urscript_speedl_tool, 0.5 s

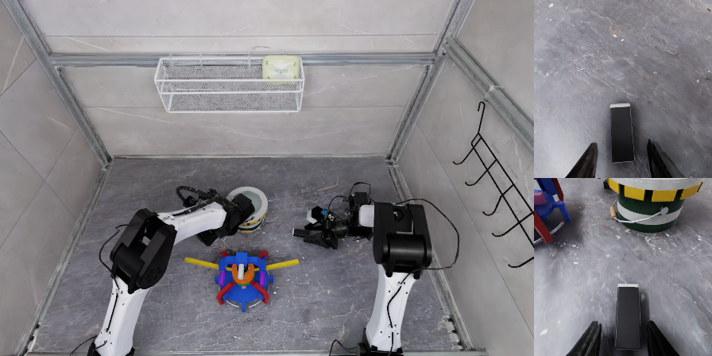R 138 866 505, -85 50 14, 17 0 99, 41. L -210 852 518, -57 72 39, 56 -1 83, 44. Camera 885, 0 76 65, 100 0 0

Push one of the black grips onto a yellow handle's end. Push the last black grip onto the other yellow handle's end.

speedl(in_tool([0.000, 0.002, 0.025, 0.00, 0.00, 0.00]), a=5) # right
rq_move(134) # right
speedl(in_tool([0.000, 0.002, 0.026, 0.00, 0.00, 0.00]), a=5) # left
rq_move(129) # left
